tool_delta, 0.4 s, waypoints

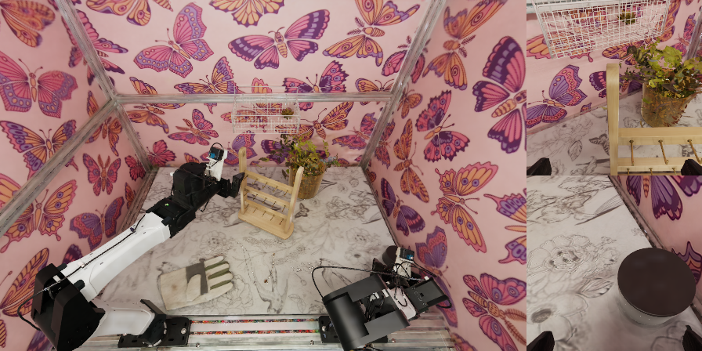R 440 788 309, 24 52 82, 95 3 -30, 91. L -112 513 512, 45 23 86, 89 3 -46, 91. Camera 851, 0 72 69, 100 0 0

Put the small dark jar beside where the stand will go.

R512530543452503525500 L500500500
